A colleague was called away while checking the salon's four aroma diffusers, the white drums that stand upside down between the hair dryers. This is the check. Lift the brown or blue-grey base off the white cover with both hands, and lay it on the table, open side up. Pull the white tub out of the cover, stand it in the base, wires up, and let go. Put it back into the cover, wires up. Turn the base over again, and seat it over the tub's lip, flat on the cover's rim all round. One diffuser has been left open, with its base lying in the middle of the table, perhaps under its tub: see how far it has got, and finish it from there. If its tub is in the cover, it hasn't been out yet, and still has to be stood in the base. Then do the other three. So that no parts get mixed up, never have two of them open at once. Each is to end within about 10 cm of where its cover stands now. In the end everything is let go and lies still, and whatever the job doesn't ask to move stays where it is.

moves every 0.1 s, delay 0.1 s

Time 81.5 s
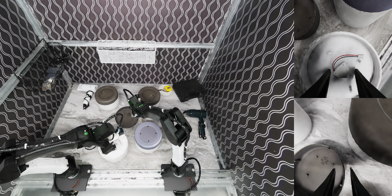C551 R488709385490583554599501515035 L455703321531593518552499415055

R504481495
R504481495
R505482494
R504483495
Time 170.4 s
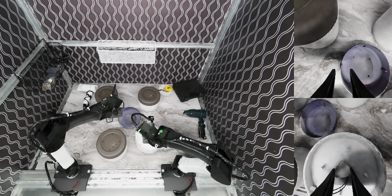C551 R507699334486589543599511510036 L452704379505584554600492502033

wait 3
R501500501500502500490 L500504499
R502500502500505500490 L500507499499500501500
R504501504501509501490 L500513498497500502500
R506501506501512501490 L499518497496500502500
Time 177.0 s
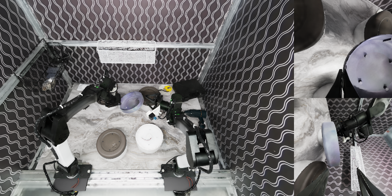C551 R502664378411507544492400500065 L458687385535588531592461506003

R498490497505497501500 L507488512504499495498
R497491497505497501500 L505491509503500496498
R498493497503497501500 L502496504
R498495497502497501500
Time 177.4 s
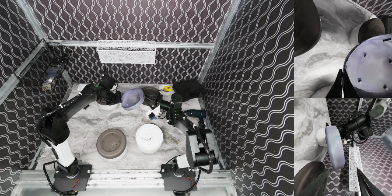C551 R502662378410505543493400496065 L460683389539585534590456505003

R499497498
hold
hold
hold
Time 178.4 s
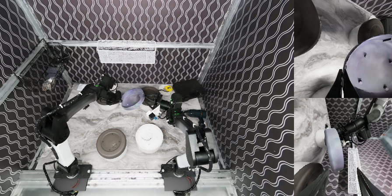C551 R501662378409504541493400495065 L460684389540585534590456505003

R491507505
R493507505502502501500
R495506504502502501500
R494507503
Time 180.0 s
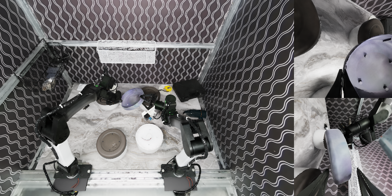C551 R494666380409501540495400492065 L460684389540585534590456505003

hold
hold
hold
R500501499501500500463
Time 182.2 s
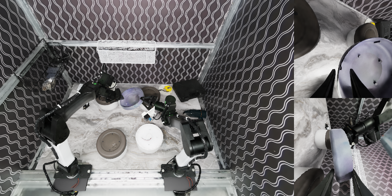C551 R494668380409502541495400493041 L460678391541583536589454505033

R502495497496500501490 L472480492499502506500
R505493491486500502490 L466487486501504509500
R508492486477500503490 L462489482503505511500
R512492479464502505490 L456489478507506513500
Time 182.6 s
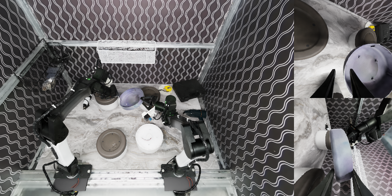C551 R495666378409504541496400500041 L451671391539584537590457504033

R515496476454503506490 L451493476508506516500
R519500472443505508490 L445497475508506519500
R521505468434506509490 L443498477508506520500
R522512461425509511490 L442500477507506521500
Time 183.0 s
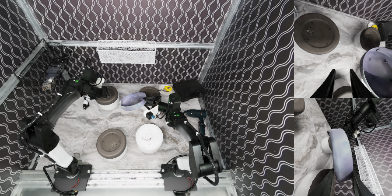C551 R499660372410513542501406533041 L439667386532584544594466497033

R523517456419511513490 L443500477506506522500
R523522450414514515490 L446501478505506522500
R524525446410517517490 L450502479503505521500
R523527443409521520490 L456504481501504519500
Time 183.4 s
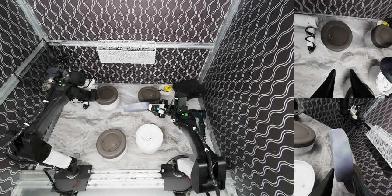C551 R507661362414532540519447583041 L424664381520584550598482492033

R521527440410524522490 L462505482500504517500
R519526440413527524490 L473506485499503513500
R517524441416529526490 L481507487498502510500
R514524444422532528490 L488507490498502508500
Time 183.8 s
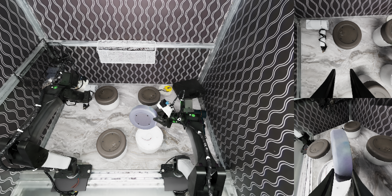C551 R517669349419548532547523585040 L414663378511584553599494489033

R511527445426533529490 L491508491497501506500
R507528450433533530490 L492508491497501505500
R505525457441533531490 L493508491497500504500
R501521465452529529490 L493508491497500504500
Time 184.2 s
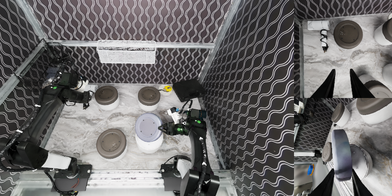C551 R524680337421553531561573532039 L413663377510584553599496488033

R498517471462526527490 L494506492498500504500
R494511480474518522490 L496503495
R493508486481512518490 L498501498
R493504490487506513490
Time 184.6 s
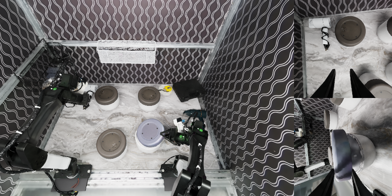C551 R526687330421549536551586493039 L412665375507586551599499488033

R494504492490504511490
R494503493491503509490
R494502493491502509490
R495502493492502508490
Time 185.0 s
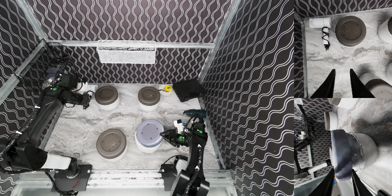C551 R526687330420547537547588489039 L412665375506586551599500488033

R495502493492501508490
R495502493492501507490
R495501494493501506490
R496500494495501504490
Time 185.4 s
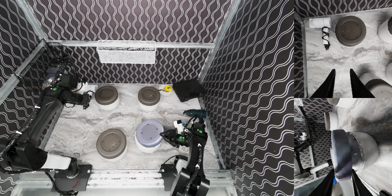C551 R526688329419546536544589486039 L412665375506586551599500488033

R497500495496501503490
R498498498
R499498500
R500498501
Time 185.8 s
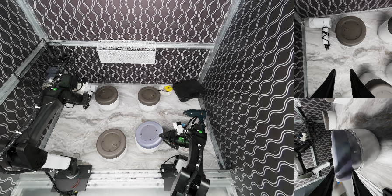C551 R525688328418545534541589481039 L412665375506586551599500488033

R500498501
R500498501
R500498501
R500498501
R500498501
R500498501
hold
R500498501
R498499501504501501490
R497500501506503502490
R495502501509504505490
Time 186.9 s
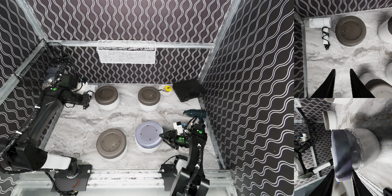C551 R524688327418545535541589482039 L412665375506586551599500488033

R494503502510505507490
R495502503508505507490
R496501505506504507490
R497501506504503508490
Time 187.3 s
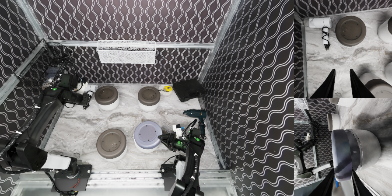C551 R523690326418538542537592488039 L412665375506586551599500488033

R498502506501502507490
R499502505498501506490
R499499505499500504490
R499499504499500503490
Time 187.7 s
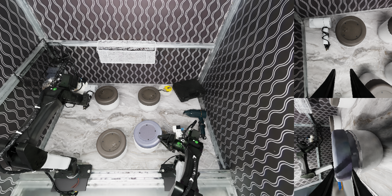C551 R522691327417534544531594486039 L412665375506586551599500488033

R499499503
R499500502
hold
hold
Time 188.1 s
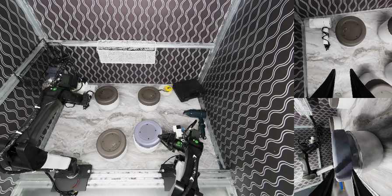C551 R522691328417533545529594484039 L412665375506586551599500488033

hold
hold
hold
hold
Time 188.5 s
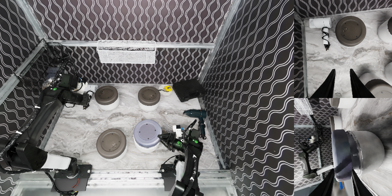C551 R522691328416532544529595485039 L412665375506586551599500488033

hold
hold
R499499500501498499490
R498499500502496499490
R497498502503494498490
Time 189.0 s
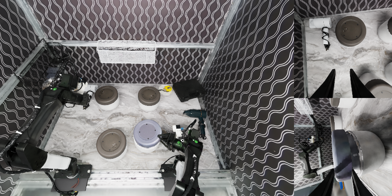C551 R522691328416532543529595485039 L412665375506586551599500488033

R497497503504493497490
R498496504504494497490
R500496506503496498490
R502496506502498498490
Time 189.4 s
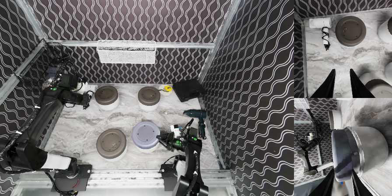C551 R520692327413532537529595485039 L412665375506586551599500488033

R503497506502499498490
R503496505503499498490
R503495505504499498490
R502495504503499497490
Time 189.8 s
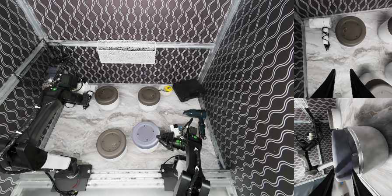C551 R520693328412532535528595484039 L412665375506586551599500488033

R502494504503500497490
R502494504503500497490
R503495504503500498490
R502496503502500498490
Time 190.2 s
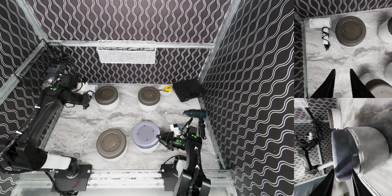C551 R520692329412532535529595485039 L412665375506586551599500488033

R501499501
hold
hold
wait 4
R501501501
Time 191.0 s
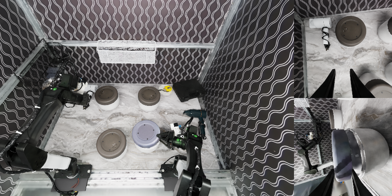C551 R520691329412532535529595486039 L412665375506586551599500488033

hold
R501501501
R502502500500501498490
R502503500
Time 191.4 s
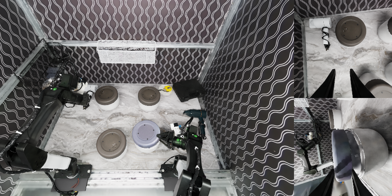C551 R520692329412533535530594486039 L412665375506586551599500488033

R502504500499500497490
R502505500499500497490
R502504500499500497490
R501503500
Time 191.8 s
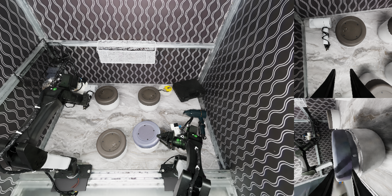C551 R521693329413535535532594485039 L412665375506586551599500488033

R502502499500501498490
R503502499499502498490
R505502498499504498490
R507502497499505498490
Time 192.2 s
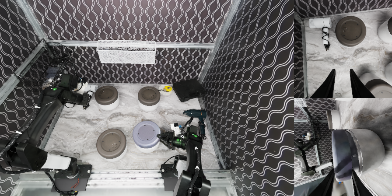C551 R521692329414536536533593485039 L412665375506586551599500488033

R506502497499504499490
R504501497
R502501498
R501501499
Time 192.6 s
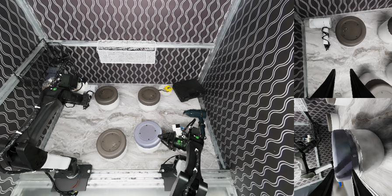C551 R523692328416537539533593484039 L412665375506586551599500488033

hold
hold
hold
hold
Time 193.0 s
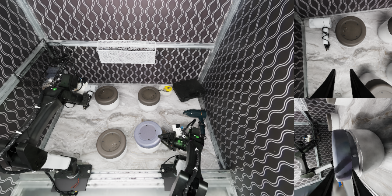C551 R523692328416537539533593484039 L412665375506586551599500488033

R500500500
R500499500500501501490
hold
R499498500501501502490
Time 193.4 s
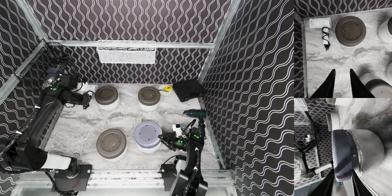C551 R523692328416537540533593484039 L412665375506586551599500488033

R499498500
R499498500
R499498500
R499498500
R498498500
R498498500
R498498500
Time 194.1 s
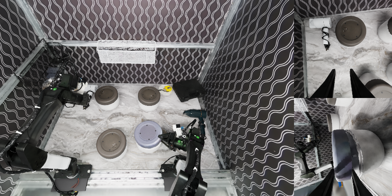C551 R523692328416537540533593484039 L412665375506586551599500488033

R498499499
hold
hold
hold
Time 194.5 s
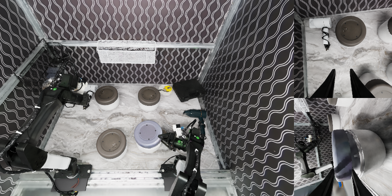C551 R523692328416536541532593485039 L412665375506586551599500488033

hold
hold
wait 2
R501500500
R501499500500501500490
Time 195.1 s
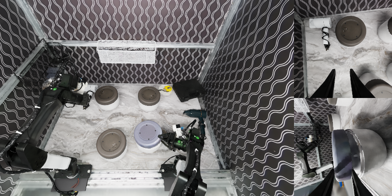C551 R523692328416535541531594484039 L412665375506586551599500488033

R502498499500502500490
R504497498500503499490
R505497498500504499490
R504497497500503499490
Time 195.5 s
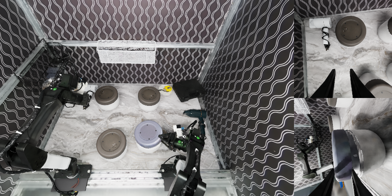C551 R523692328416535542530594482039 L412665375506586551599500488033

R502497497
R501497498
R501497499
R501498499
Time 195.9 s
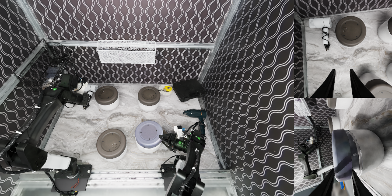C551 R524692327417535544530594481039 L412665375506586551599500488033

R501498500
R501498500
R502498501
R502499501
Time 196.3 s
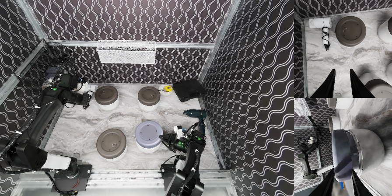C551 R524691327417535544530594482039 L412665375506586551599500488033

hold
hold
hold
hold
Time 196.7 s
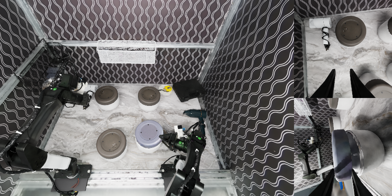C551 R524691327417535544530594483039 L412665375506586551599500488033

hold
hold
hold
hold
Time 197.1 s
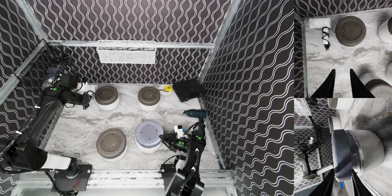C551 R524691327417535544530594482039 L412665375506586551599500488033

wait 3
R499500500
R499499500500499500490
R498499501501498500490
R497498502502497500490
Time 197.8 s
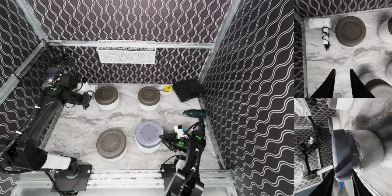C551 R524691327418536544531593482039 L412665375506586551599500488033

R496498502502497500490
R496498502
R497498502
R498498502
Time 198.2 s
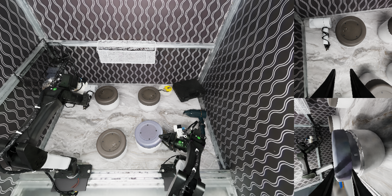C551 R524691328417536542532593483039 L412665375506586551599500488033

R499498501
R499498500
R498498500
R499498501
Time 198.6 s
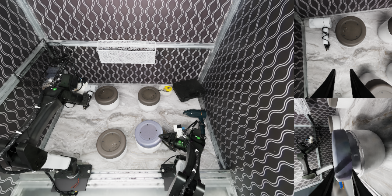C551 R524691328417536543531593483039 L412665375506586551599500488033

R499498501
hold
hold
hold
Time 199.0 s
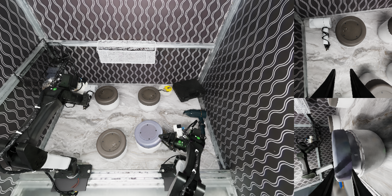C551 R523691328417536542532593484039 L412665375506586551599500488033

hold
R500500500
R500502499499500499490
R501504499
R501505498499500498490
R502505498
R502505498
R502505497
R503505496498501497490
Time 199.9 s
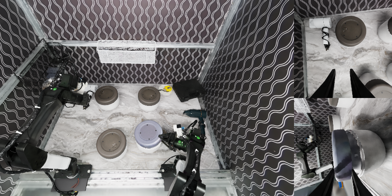C551 R523691328416536542532593485039 L412665375506586551599500488033

R503504495498502498490
R503504495498502498490
R503504496498501497490
R502504496498501497490
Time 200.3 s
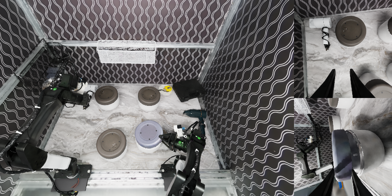C551 R524691327417536543532593484039 L412665375506586551599500488033

R502504497498500497490
R502505497
R502505497
R502505498
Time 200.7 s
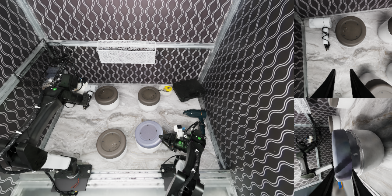C551 R524691327417536543533593485039 L412665375506586551599500488033

R501505498
R501505498
R500503499
R500503499
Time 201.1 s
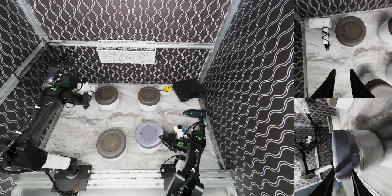C551 R524691327418537543534593484039 L412665375506586551599500488033

R500503499
R500503499
R500503499
R500503499
R500503499
R500502499
R501503499
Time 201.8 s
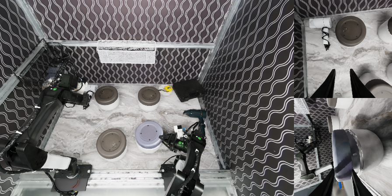C551 R524691327418537543533593483039 L412665375506586551599500488033

R501503499
R501502499
R501501499500500500490
R501500499
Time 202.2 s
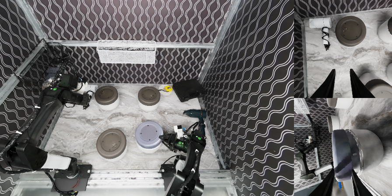C551 R524691327418537543533593484039 L412665375506586551599500488033

R501499500
R501500500499500500514
R501501500
R501502500
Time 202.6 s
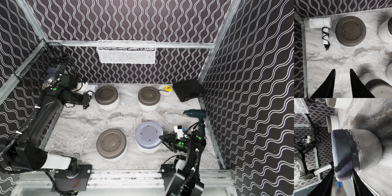C551 R525692326418539542535592482046 L412665375506586551599500488033

R500499501502501503495
R500498502503501505500
R499498501503501505500
R499498501502501505500
